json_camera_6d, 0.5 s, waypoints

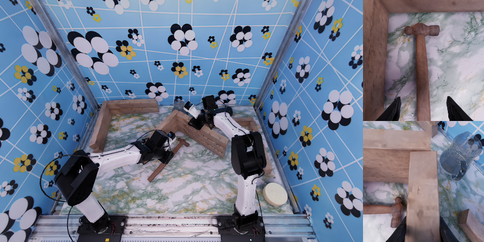R 58 4 951, -52 14 84, 59 -66 47, 35. L -74 172 897, 36 20 91, 78 48 -41, 61. Camera 882, -1 -64 -77
{"right": {"position": [0.058, 0.004, 0.951], "rotation": [-0.620, -0.742, -0.257, 0.588, -0.655, 0.475], "gripper": 0.035}, "left": {"position": [-0.074, 0.172, 0.897], "rotation": [0.515, -0.857, -0.015, 0.779, 0.476, -0.408], "gripper": 0.061}}

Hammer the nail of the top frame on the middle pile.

{"right": {"position": [0.061, 0.007, 0.955], "rotation": [-0.633, -0.738, -0.232, 0.590, -0.655, 0.473], "gripper": 0.000}, "left": {"position": [-0.073, 0.168, 0.898], "rotation": [0.518, -0.855, -0.023, 0.775, 0.481, -0.409], "gripper": 0.060}}
